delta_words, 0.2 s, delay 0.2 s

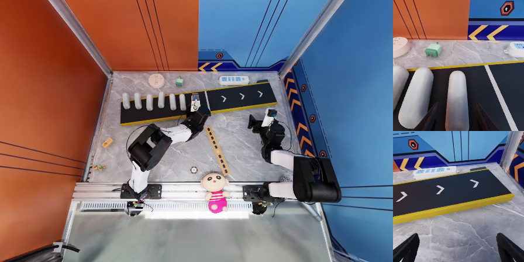R 346 760 374, 1 35 94, 100 7 -3, 94. L -6 769 460, -7 38 92, 100 2 7, 44. Camera 853, 0 93 36, 100 0 0

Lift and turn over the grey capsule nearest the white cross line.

L down 36 away 23 tipaway 1 tipright 1 close 1
